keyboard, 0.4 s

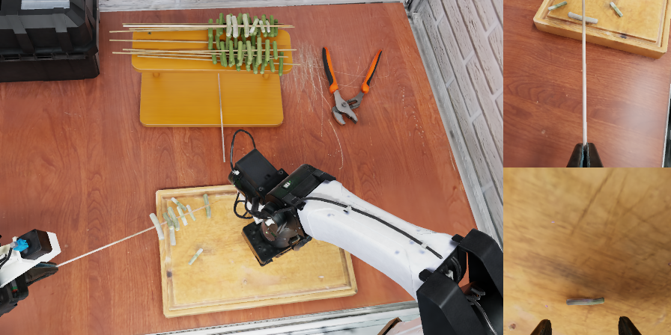R 119 817 217, 0 100 0, 85 0 52, 47. L -239 768 155, 64 71 30, 42 0 -91, 1. Camera 872, 9 91 40, 99 -10 0

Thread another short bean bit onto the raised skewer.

R> f13 w1 L> x1
